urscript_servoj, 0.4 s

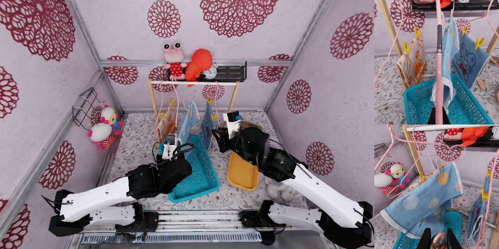R joints 50 63 74 -29 15 16, 252 -57 401, 79 54 -29, 51 -84 -18, 18. L joints -73 60 68 -49 -59 -38, 207 112 347, 94 -12 -33, -12 -99 1, 3. Camera -129 63 896, 64 0 -76, -1 -100 0
servoj([0.8745, 1.0915, 1.2882, -0.5113, 0.2616, 0.2872]) # right
rq_move(205) # right
servoj([-1.2726, 1.0544, 1.1806, -0.8589, -1.0283, -0.6716]) # left
rq_move(246) # left

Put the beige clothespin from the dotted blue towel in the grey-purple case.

servoj([0.4501, 1.0021, 1.4032, -1.0922, -0.1775, -0.1443]) # right
rq_move(219) # right
servoj([-1.3192, 1.1369, 1.2169, -0.9640, -1.1797, -0.6450]) # left
rq_move(255) # left
